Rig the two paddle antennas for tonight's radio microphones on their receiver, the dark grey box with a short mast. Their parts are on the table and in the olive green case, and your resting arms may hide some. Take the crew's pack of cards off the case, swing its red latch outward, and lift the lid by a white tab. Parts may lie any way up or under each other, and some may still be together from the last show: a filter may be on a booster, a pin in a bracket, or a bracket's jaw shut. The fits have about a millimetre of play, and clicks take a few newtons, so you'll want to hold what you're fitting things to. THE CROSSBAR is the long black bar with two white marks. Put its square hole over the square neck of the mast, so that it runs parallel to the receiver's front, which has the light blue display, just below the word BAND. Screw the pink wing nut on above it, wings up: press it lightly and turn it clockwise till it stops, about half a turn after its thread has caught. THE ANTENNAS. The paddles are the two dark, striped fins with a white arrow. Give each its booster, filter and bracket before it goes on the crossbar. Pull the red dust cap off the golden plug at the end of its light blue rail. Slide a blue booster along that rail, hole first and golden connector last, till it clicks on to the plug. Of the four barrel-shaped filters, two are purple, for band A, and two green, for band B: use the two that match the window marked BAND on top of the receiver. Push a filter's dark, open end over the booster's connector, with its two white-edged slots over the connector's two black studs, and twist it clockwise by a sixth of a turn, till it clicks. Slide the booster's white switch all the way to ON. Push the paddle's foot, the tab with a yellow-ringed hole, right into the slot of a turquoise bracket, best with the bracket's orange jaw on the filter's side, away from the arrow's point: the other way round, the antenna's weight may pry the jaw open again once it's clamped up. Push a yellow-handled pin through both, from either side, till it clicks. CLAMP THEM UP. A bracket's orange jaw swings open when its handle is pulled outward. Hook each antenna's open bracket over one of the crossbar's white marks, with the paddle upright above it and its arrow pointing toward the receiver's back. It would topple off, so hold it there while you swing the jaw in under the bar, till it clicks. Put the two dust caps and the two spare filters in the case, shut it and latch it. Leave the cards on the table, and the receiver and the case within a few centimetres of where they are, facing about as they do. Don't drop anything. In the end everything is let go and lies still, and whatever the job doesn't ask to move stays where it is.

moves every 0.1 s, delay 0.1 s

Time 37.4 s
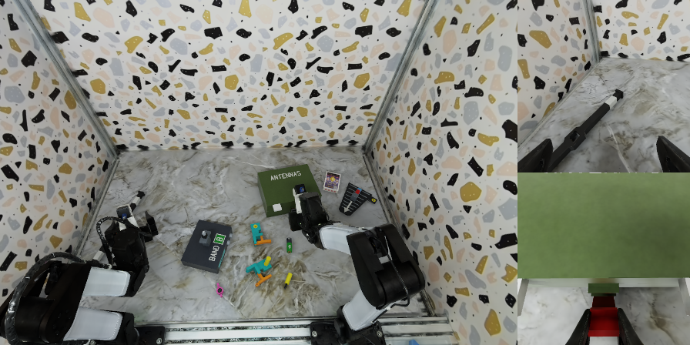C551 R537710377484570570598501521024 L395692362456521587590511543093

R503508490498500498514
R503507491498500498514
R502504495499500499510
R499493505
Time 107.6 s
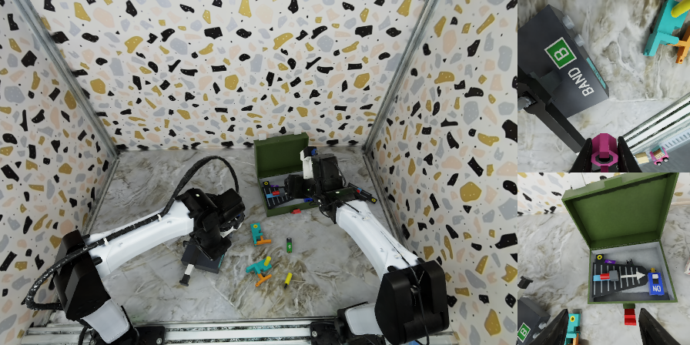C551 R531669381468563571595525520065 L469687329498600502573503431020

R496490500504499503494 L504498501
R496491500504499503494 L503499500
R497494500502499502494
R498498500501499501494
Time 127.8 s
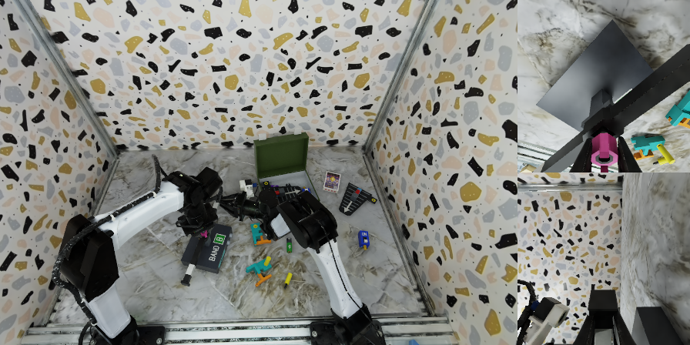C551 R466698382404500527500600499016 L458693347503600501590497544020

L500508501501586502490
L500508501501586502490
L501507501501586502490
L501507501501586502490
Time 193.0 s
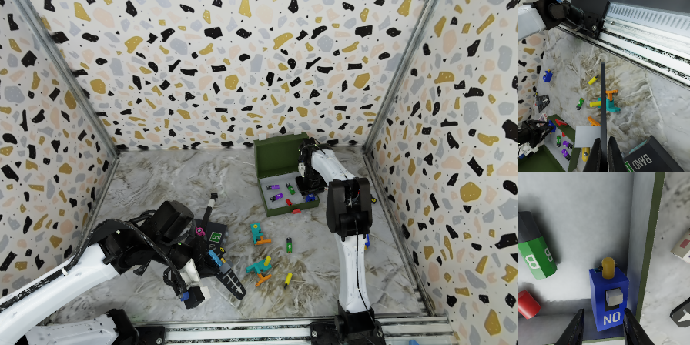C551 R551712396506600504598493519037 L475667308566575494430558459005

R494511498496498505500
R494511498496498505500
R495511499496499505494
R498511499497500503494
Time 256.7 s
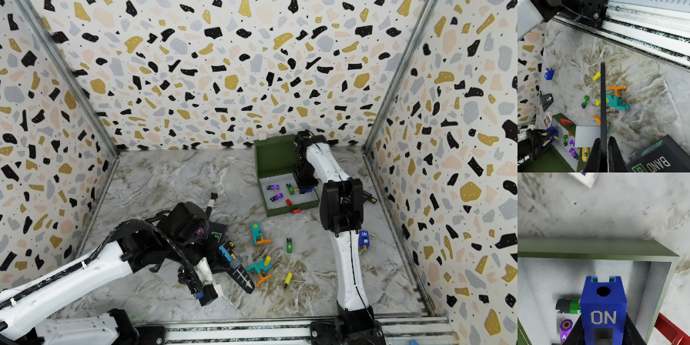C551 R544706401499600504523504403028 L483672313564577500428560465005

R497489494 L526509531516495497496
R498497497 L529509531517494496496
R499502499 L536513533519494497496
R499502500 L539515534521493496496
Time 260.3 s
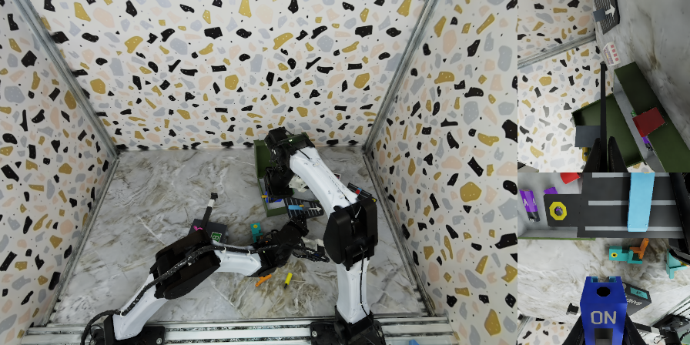C551 R511679371473596504518509402028 L540696366550523583462593498005

R490503481499499509490 L500503499
R491500488500499507490 L500502499
R496499495501499506490 L500502499
R501499500502499505490 L500502499
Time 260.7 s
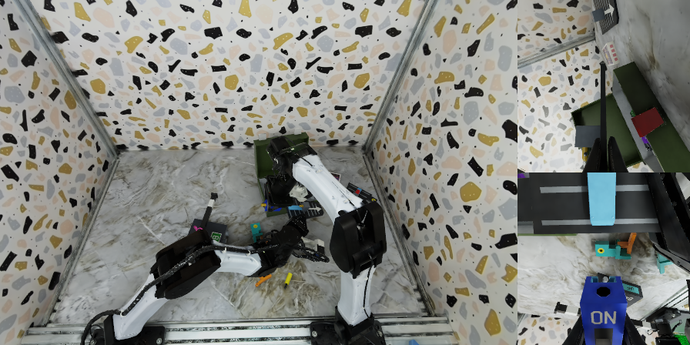C551 R510681365468595500518506402028 L540696366550523583462593498005

R505501500502499504490 L500502499
R507501500502499503490 L500502499
R509500502502499503490
R510500503502499503490 L500502499
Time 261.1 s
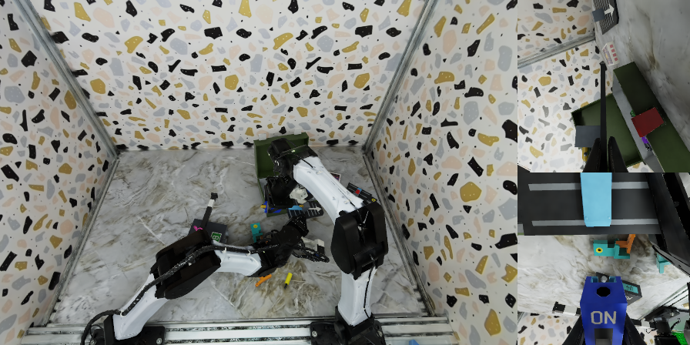C551 R510682365467594500518506402028 L540696366550523583462593498005

R509500502502499503490
R506499501502499502490
R504498500502498502490 L500502499
R502497500503498502490 L500502499
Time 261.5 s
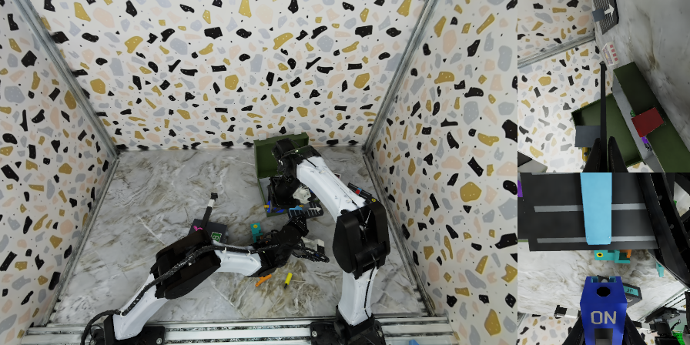C551 R512683365467594500518506402028 L540696366550523583462593498005

R502497500503499502490
R502497500502499502490 L500502499
R502497500502499502490
R502497501
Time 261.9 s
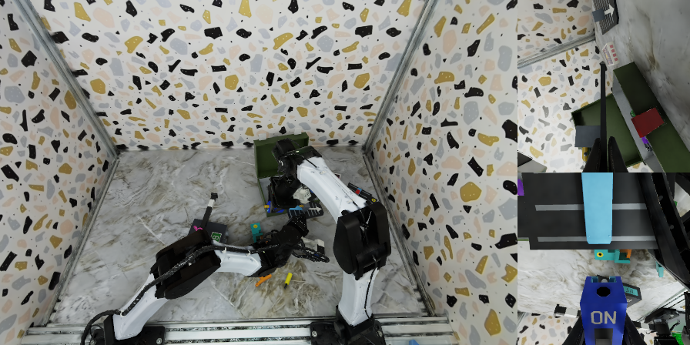C551 R512683365466594501518507402028 L540696366550523583462593498005

hold
hold
hold
hold
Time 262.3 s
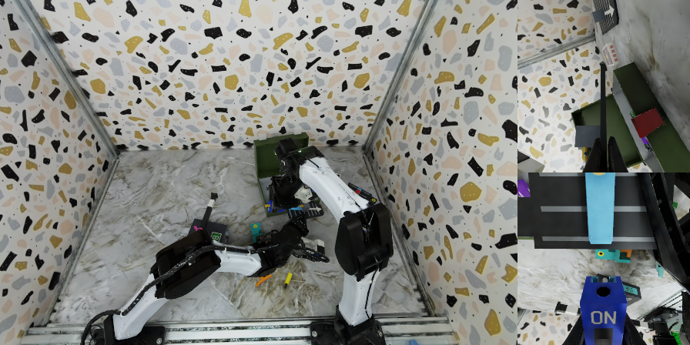C551 R513682365465594501519508402028 L540696366551523583462593498005

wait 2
R503502501499499501490
R506503503497498501490
R510504504
R510506504
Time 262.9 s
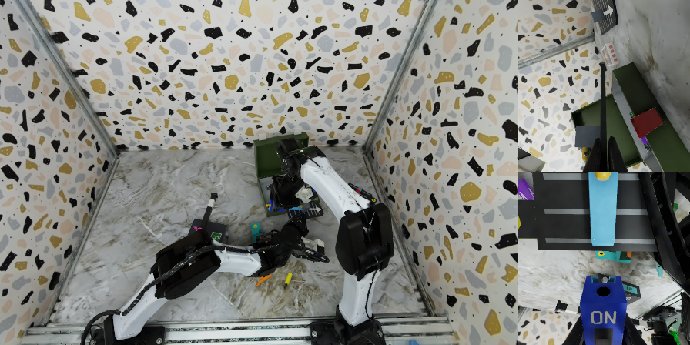C551 R514682366464593501519509402028 L540697366550523583462592497005

R506506503
R505507502
R505509501
R507510501
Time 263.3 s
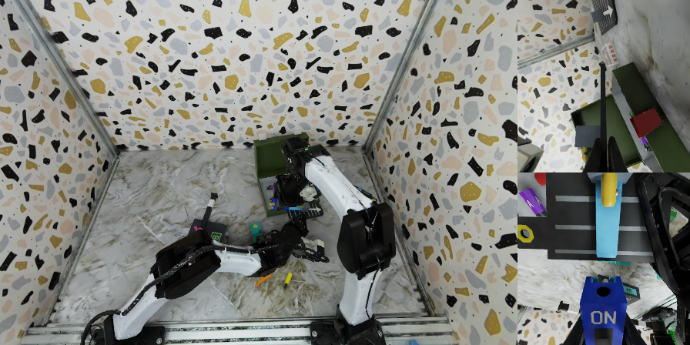C551 R517682367463593501520509402028 L540697366550523583462592497005

R505510500
R502510499497500499490
R499510498497500499490
R498511499497500499490
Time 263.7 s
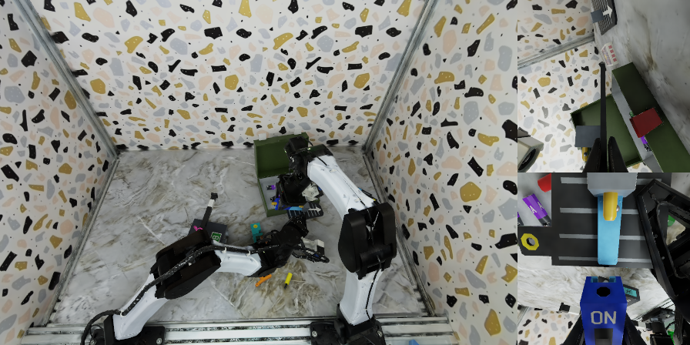C551 R518682367463593501520509402028 L540697366550523583462592497005

R498510500
R497509500
R497509500
R498508500
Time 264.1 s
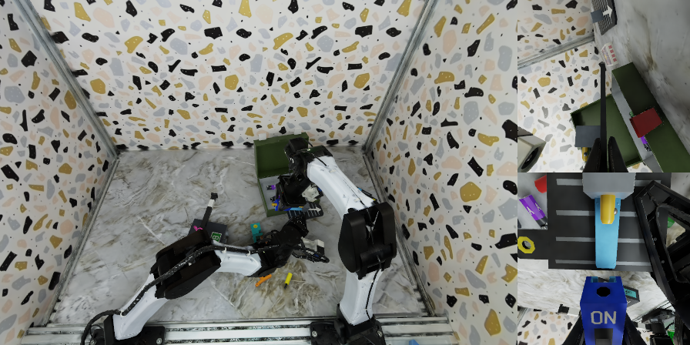C551 R518683367463593501520509402028 L540697366550523583462592497005

R498508500
R498508499
R498508499
R499507500
R499506500
R500503500
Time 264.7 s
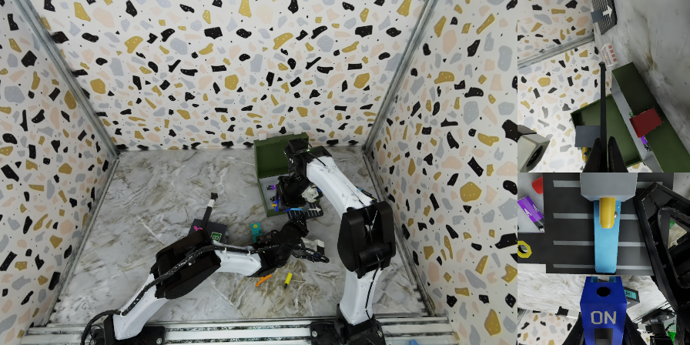C551 R518685367463593500520508402028 L540697366550523583462592497005

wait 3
R500500499
R500500498
R501501498
R501500499
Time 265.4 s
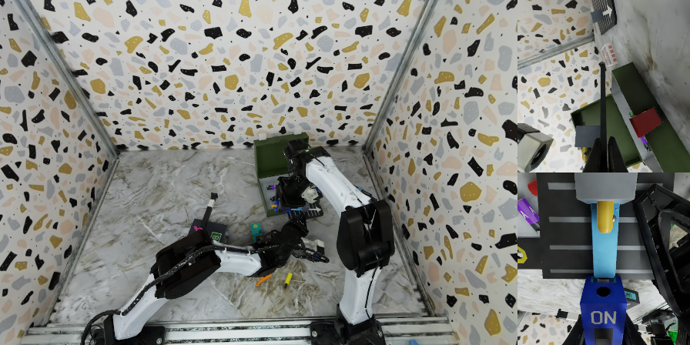C551 R518685367464593499520507402028 L540697366550523583462592497005

R502500499
R503499500
R505500500
R505500500 L501498500
R506501500 L501498500
R507501500 L501497500
R507501500 L501497501
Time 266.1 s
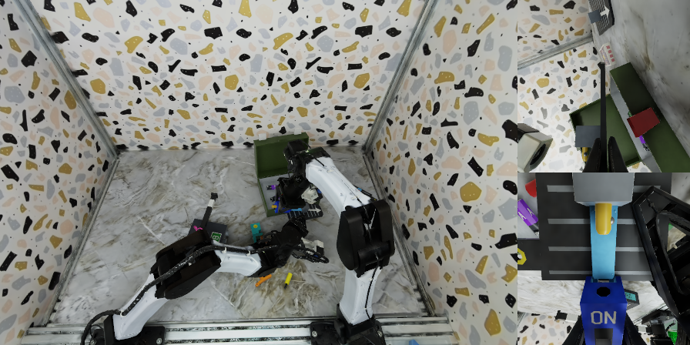C551 R519686367464593499520506402028 L539698366550524583461592497005

R506500500 L501497501
R504499500 L501497501
R504499500 L501497501
R504499500 L501497501
R504499500 L501497501
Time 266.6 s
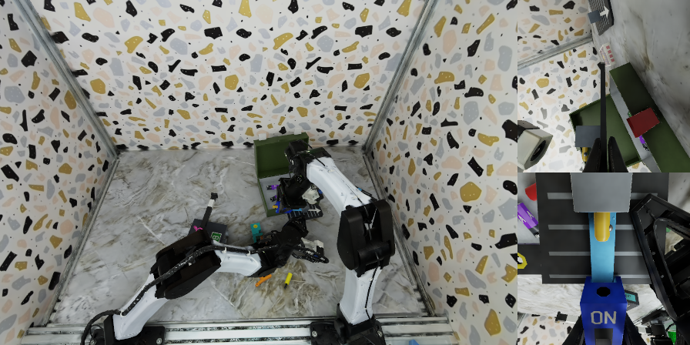C551 R519687367464593499519506402028 L539698366550524583461592497005

R503499500 L501497501
R502498500 L501497501
R501498500 L501497501
R500498499 L501497501
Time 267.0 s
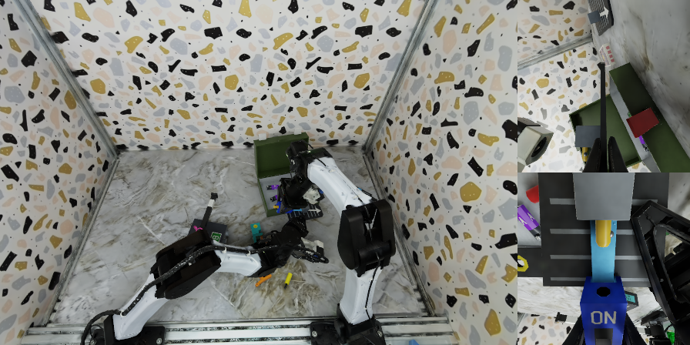C551 R520687367464593498520506402028 L539698366550524583461592497005

R500498499 L501497501
R500498500 L501497501
R500497500 L500497501
R500497500 L501497500
R500498500 L500497501
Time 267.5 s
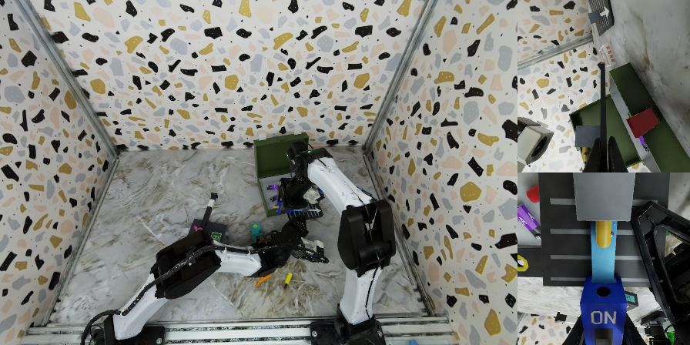C551 R520687367464593499520507402028 L539698366550524583461592497005

L500498500
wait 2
R503501500499501500490
R507502501 L500500500
R510504502498502499490
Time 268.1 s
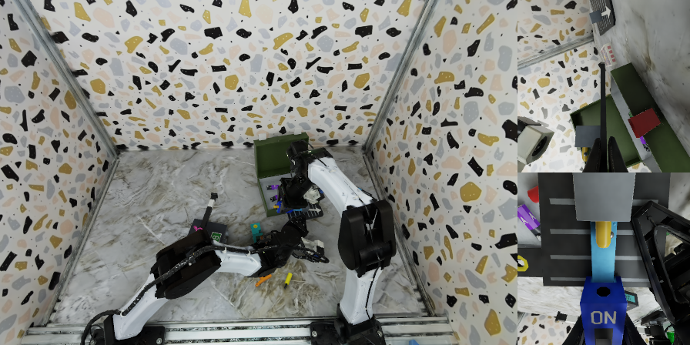C551 R520687367464593499520507402028 L540697366551524583461592497005

R512505503498502499490
R511507502 L499502500
R511508502 L499504500
R511509502 L499504500
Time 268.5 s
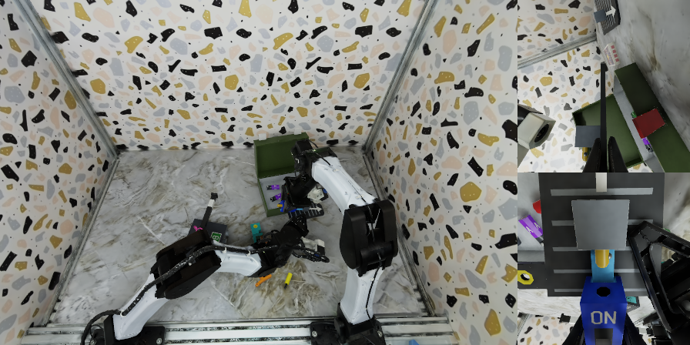C551 R523687368464593499518506402028 L540696366551522583463593498005

R512510502 L499505500
R512511502 L498505500
R511511501 L498506500
R509510501 L498506499
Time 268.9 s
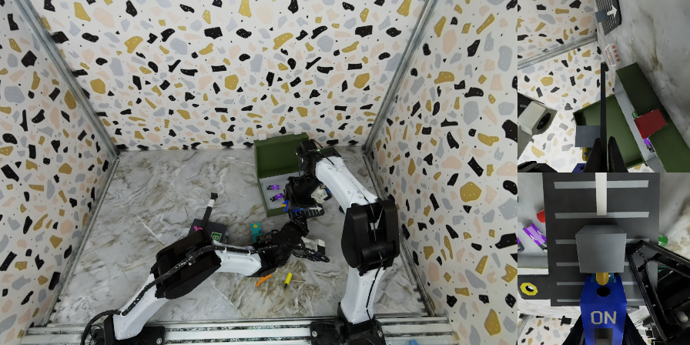C551 R526687369464593500518507402028 L540696366551522583463593499005

R509511501 L498506500
R509511502 L498506500
R510511502 L498505500
R508510501 L498505500
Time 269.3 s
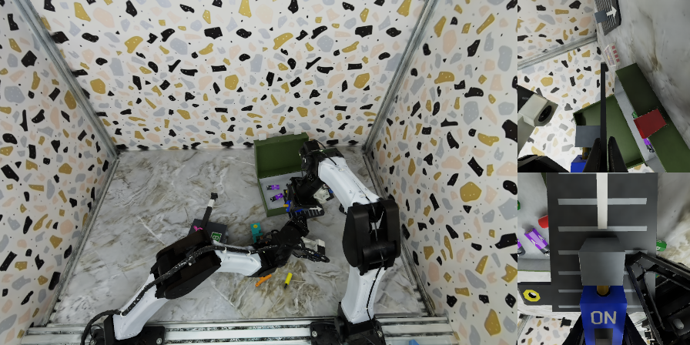C551 R528688369463593500518507402028 L540696366551522583463593499005

R506509501 L498505500
R505509501 L498505500
R504509501 L498505500
R504509501 L498505500
R505508501 L498504500
R504508501 L498504500
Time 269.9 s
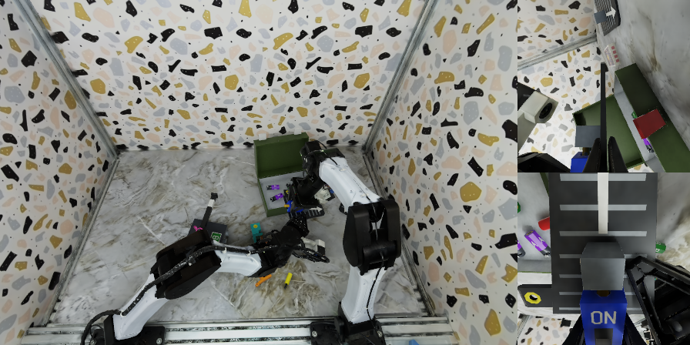C551 R529689369463593499519507402028 L540696366551522583462593498005

R504507501 L498503500
R503505501
R504503501
R503502501
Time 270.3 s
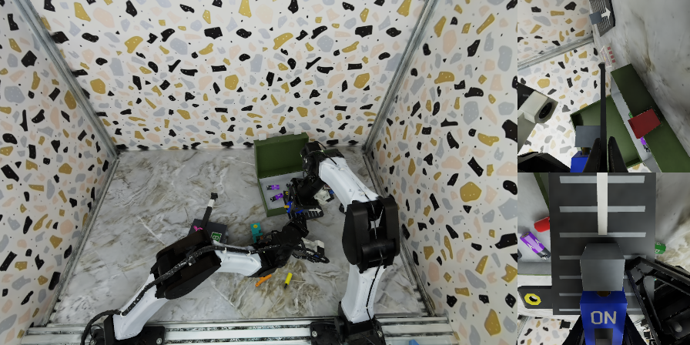C551 R529690369462593498519505402028 L540697366551524583461592497005

R503502501
R503502501
R503502501
R503501501
L500498501
hold
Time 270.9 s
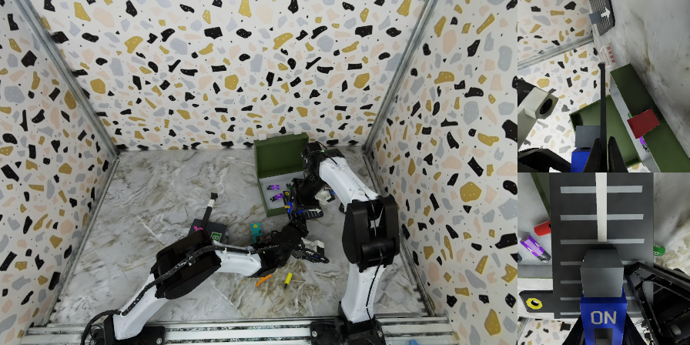C551 R530691369463593498518505402028 L540698366551524583461592497005

hold
R500500500 L500499500
R500500499500500500490 L500500500500500500496
R500500499500500500514
R500500499500500500514
R499500499500500501511
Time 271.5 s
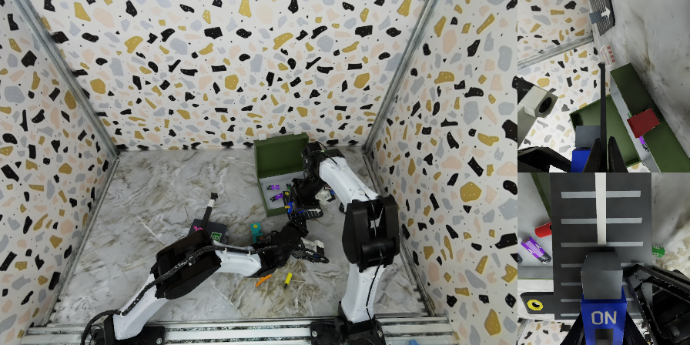C551 R531691369465594498518505402035 L539698366550524583461592497005

R494498498499499504500 L503498500
R492497498499499504500 L503498499
R492497498500499504500 L504498499
R493497499500499504500 L503498499
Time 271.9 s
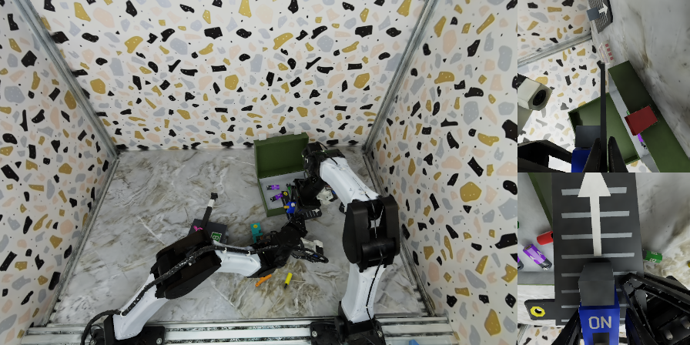C551 R532692369467594498518504402040 L539698366549524584461592497005

R493497499500499504500 L503498499
R495497499 L503498499
R497498500 L503498499
L503498500
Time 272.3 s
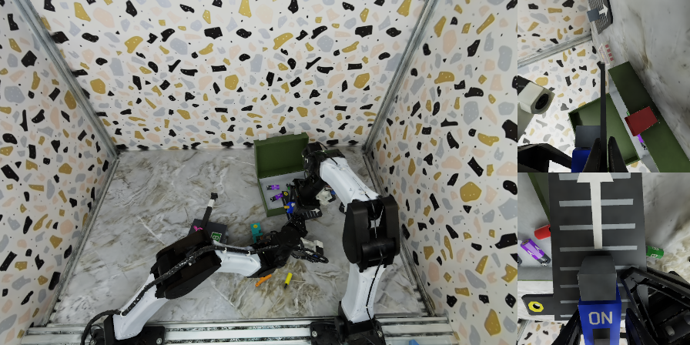C551 R530691369464593497518504402040 L539698366550524583461592497005

L502498500
L502498500
L501498500
L501498500
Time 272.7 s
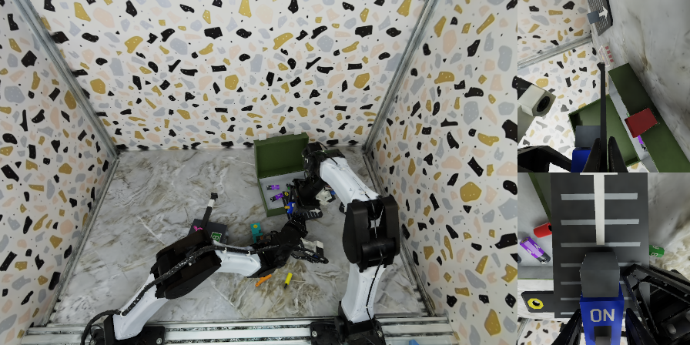C551 R530691369463593497518504402040 L539698366550524583461592497005

L501497501
L501497501
L501498500
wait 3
R504488500
R509477500
R512466500503495499540
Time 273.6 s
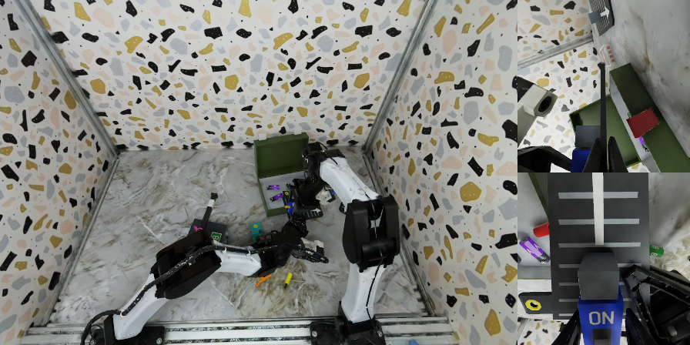C551 R530690369463593497519504402040 L539698366550524583461592497005

R514459499506491499540
R512466494508484498526
R509474490509479497505
R507480489511476496500
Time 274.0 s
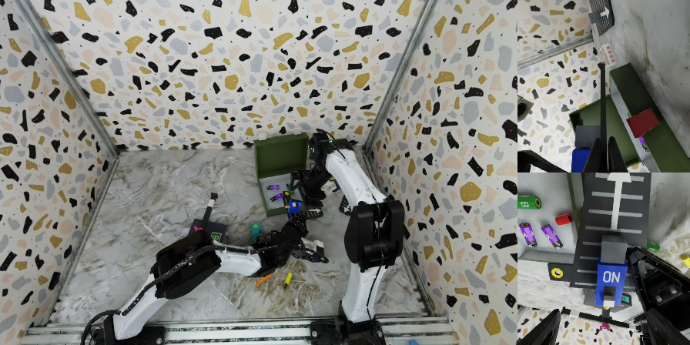C551 R533681370463593500528511405083 L539698366550524583461592497005

R506482492513475496500
R505483494514475496500 L498493496499506498496
R503483494515474496500 L496486492498512496496
R503484494515474496500 L492481489498518494496
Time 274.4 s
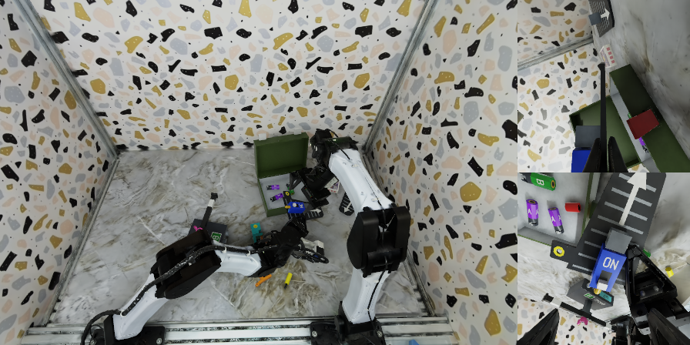C551 R534676368464593502549521415084 L540699365552525581461592497005

R503485494514473496500 L490469487499520491496
R502487494514473496500 L490457488501522487496
R501488494514473496500 L490454488502524485496
R501488494514473496500 L488460487502525485496
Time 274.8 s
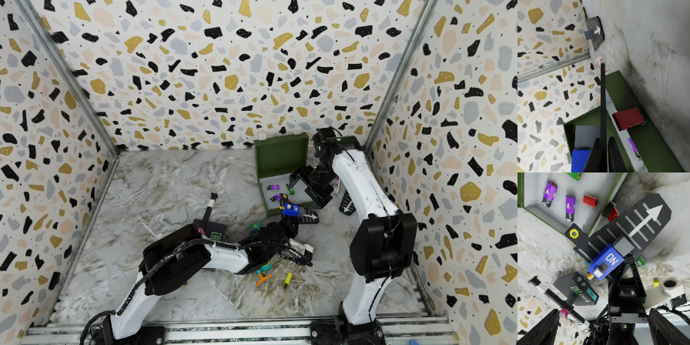C551 R534672367464593506568530434084 L534699364565529571462593496005

R500489494513475496500 L487467486503524487496
R500492494511480496500 L490472485504520489496
R499495495511479496500 L497472485505515491496
R499497495512478496500 L502471486505510492496
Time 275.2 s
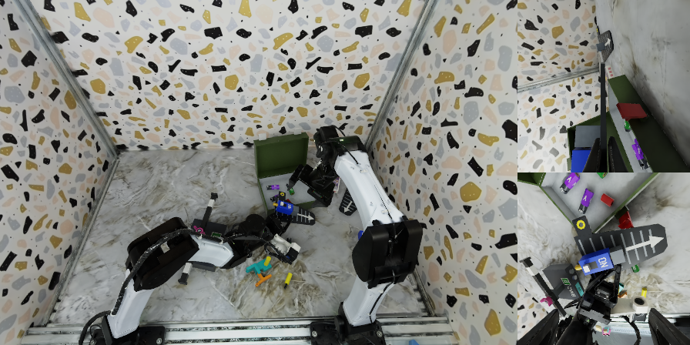C551 R534669365464593509581536454084 L529697363578526558470595498005

R498501497510481496500 L504470488506507493496
R497504500508487497500 L501472491506505494496
R496506503506491498500 L500474492505504495496
R496507504505494498500 L500476493505503496496
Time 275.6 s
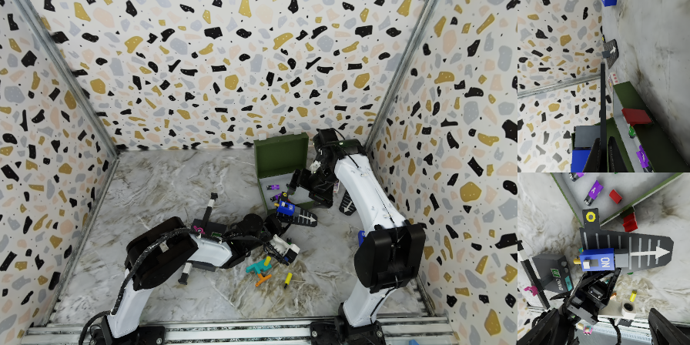C551 R534670363465593509588537471084 L530696361581523554472596501005

R496507504505495498500 L500478495504502496496
R496507504505496499500 L501485497503501497496
R497504504505497499500 L500496498
R498500504505498499500 L500504499
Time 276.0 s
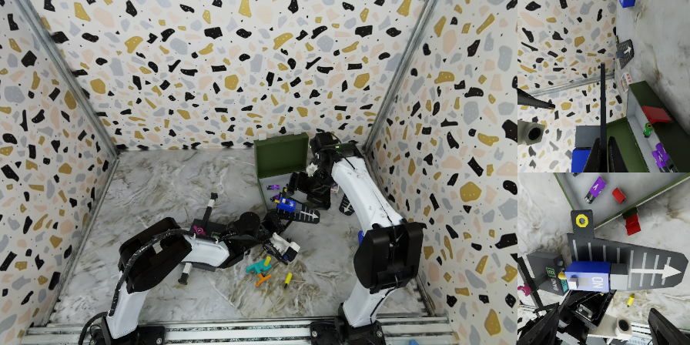C551 R533673363465593509590536475084 L530688360583517553477597505005

R499497504505498499500 L499506500
R499497503504499499500 L500505500
R500498502503499499500 L500505500
R500499502 L500505500
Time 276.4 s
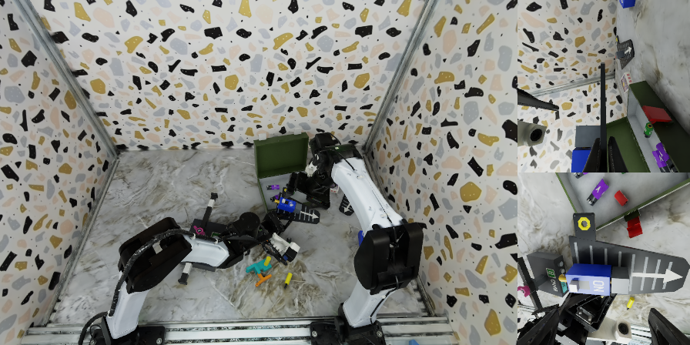C551 R532673364465593510590537477084 L530689360583517553477597506005

R500499502 L499505501
R500499501 L500504500
L500504500
L500504500
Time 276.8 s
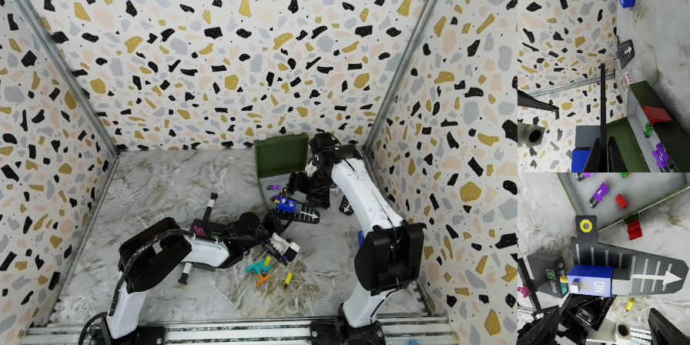C551 R532673364465593512590537478084 L530689360583517553477597506005

L499504501
L499504501
L500504500
L500504500
R496506503499499500500 L500504500
R494511505498499500500 L499504501
R493512506 L500503500
R494516506497499500500 L500503500
R495519506496500500500 L500503501
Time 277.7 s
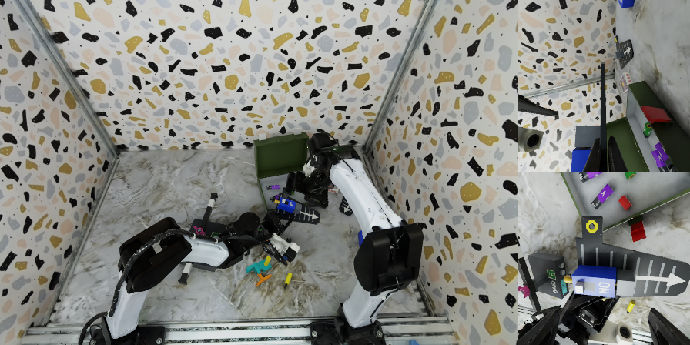C551 R531673365465593513591537480084 L530689360583517553477597505005

R496519505496500500500 L499502501
R495518505496500500500 L500502500
R495517505
R495516504
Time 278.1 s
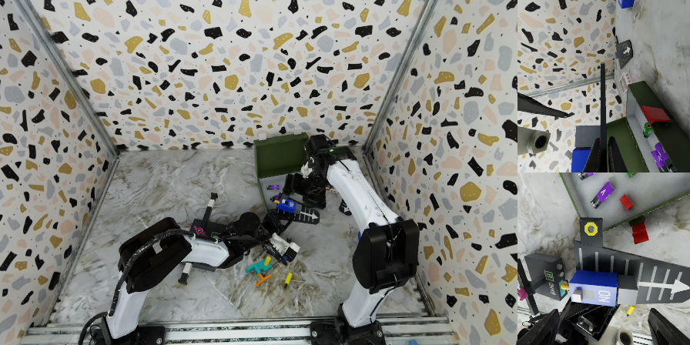C551 R530676366465593512591537481084 L530689360583517553476597505005

R497515503497501500500
R498512503497502500500
R499510503497502500495
R499509503497502500495
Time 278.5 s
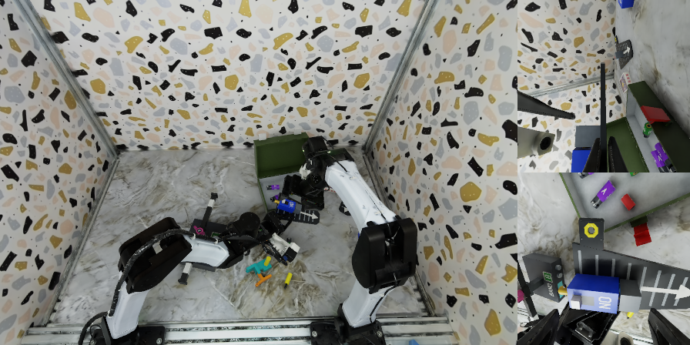C551 R529678366465593512591537481083 L530689360583517553476597505005

R499509502497501500493
R499509502497501500495
R499508502497501500500
R499506501
